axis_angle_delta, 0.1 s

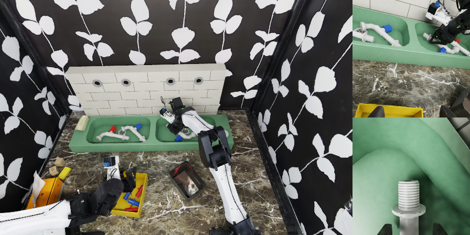R 538 -70 41, 38 23 -90, 75 -64 16, 44. L 224 116 167, 89 -23 -39, -11 -94 31, 55. Camera -143 -71 889, 67 -1 -74, -1 -100 0

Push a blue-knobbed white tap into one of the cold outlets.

right position: -0.2 0.1 -0.6; rotation: 0.14 0.82 0.55 0.7; gripper: 4.4
left position: 1.8 -0.3 2.8; rotation: -0.70 -0.56 0.45 14.3; gripper: 5.6
